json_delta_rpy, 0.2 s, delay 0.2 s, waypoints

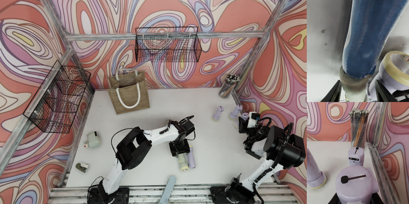R 391 -474 99, 98 -1 -18, 0 -100 1, 36. L 200 -78 30, -20 -23 -95, 15 -97 20, 55. Camera -94 65 882, 63 1 -78, -1 -100 -2

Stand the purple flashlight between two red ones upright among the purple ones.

{"right": {"position": {"x": -4.9, "y": 3.6, "z": -14.0}, "rotation": {"roll": 0.9, "pitch": 1.6, "yaw": 0.0}, "grip": 0.00}, "left": {"position": {"x": -3.4, "y": 2.9, "z": -7.1}, "rotation": {"roll": 0.9, "pitch": 1.0, "yaw": 1.1}, "grip": 0.52}}
